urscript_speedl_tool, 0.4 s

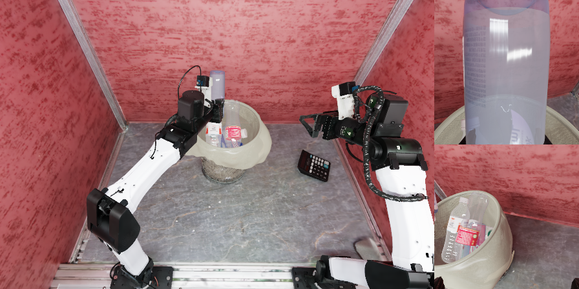R 293 454 473, -45 38 81, 89 21 40, 89. L -2 490 590, 40 20 89, 91 -18 -37, 43. Camera 880, 0 78 63, 100 0 0

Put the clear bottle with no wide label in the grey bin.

speedl(in_tool([0.000, 0.000, 0.000, 0.00, 0.00, 0.00]), a=5) # right
rq_move(0) # right
speedl(in_tool([0.001, 0.001, -0.001, 0.00, 0.01, 0.00]), a=5) # left
rq_move(255) # left
